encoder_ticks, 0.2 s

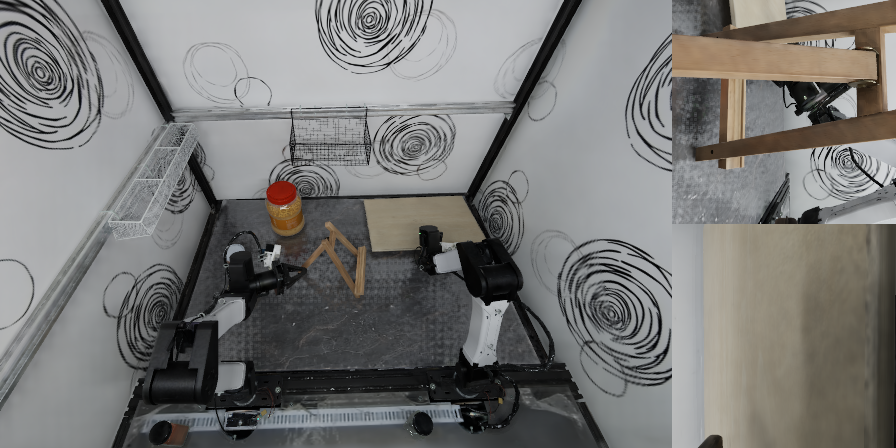R joints 5 116 53 30 29 95, 483 -332 34, 76 -41 -50, -55 0 -83, 57. L joints -4 76 27 27 66 -60, 287 147 160, 38 -90 -20, -1 -22 97, 0. Camera -139 53 895, 64 -1 -77, -3 -100 -1
2107,3372,2649,2392,2380,3124,57,2005,2914,2350,2350,2798,1361,0

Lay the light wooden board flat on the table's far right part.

2103,3352,2749,2173,2343,3121,64,2005,2914,2350,2350,2798,1361,0
